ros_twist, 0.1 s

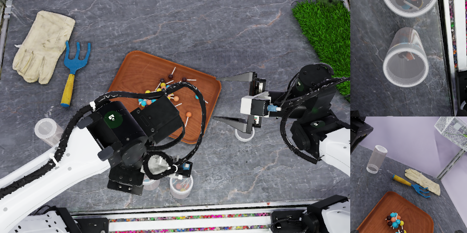R 260 -64 226, 17 98 -10, 87 -10 49, 82. L 130 119 179, 0 0 -100, -97 25 0, 82. Camera -17 46 864, 35 -2 -94, -4 -100 1

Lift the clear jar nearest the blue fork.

right_twist: {linear: {x: -0.001, y: -0.002, z: 0.020}, angular: {x: 0.08, y: 0.02, z: 0.01}}
right_gripper: {position: 0.082}
left_twist: {linear: {x: 0.000, y: 0.000, z: 0.000}, angular: {x: 0.00, y: 0.00, z: 0.00}}
left_gripper: {position: 0.082}
